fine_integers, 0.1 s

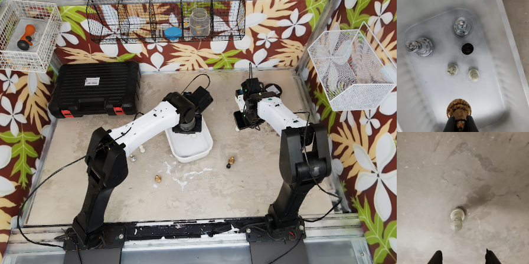R 390 -241 78, 28 6 -96, 24 -97 1, 40. L 359 -21 110, 31 -1 -95, -6 -100 -1, 12. Camera -111 -48 899, 50 -1 -87, -4 -100 -1
39026,-24145,7791,-30639,-3739,-4548,3965,35933,-2141,10956,30984,-882,4946,1181

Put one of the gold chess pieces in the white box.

39436,-23534,8666,-30165,-4255,-5119,4000,35849,-1987,11149,31105,-724,5147,0
